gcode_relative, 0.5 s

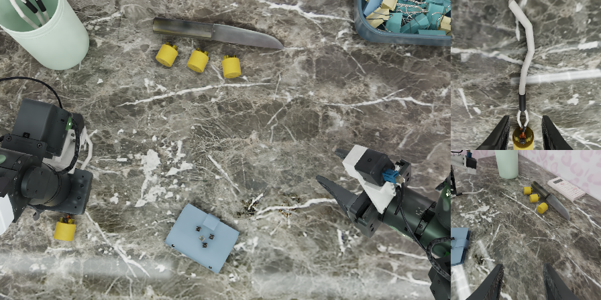R 296 -165 153, 55 69 -48, 78 -62 0, 44. L 274 240 41, -1 0 -100, -18 -98 0, 36. Camera 225 4 768, 16 -2 -99, -1 -100 2

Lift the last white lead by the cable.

T1 G91 G1 X0.0 Y0.0 Z0.0 A0.0 B0.0 C0.0 S43.7
T2 G91 G1 X-0.4 Y0.5 Z-12.3 A0.0 B0.0 C0.0 S35.4
